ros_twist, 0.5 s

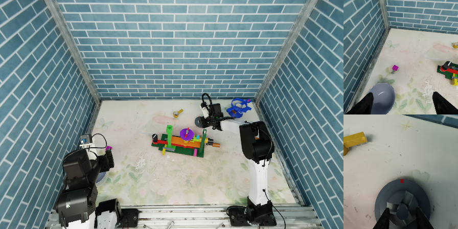R 539 -150 38, 63 26 -73, 38 -92 0, 35. L 185 343 292, 84 16 -52, 19 -98 0, 83. Camera -126 62 903, 64 -1 -77, -1 -100 1

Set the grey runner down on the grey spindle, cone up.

right_twist: {linear: {x: 0.000, y: -0.001, z: -0.001}, angular: {x: 0.00, y: 0.00, z: 0.00}}
right_gripper: {position: 0.036}
left_twist: {linear: {x: 0.000, y: 0.000, z: 0.000}, angular: {x: 0.00, y: 0.00, z: 0.00}}
left_gripper: {position: 0.082}
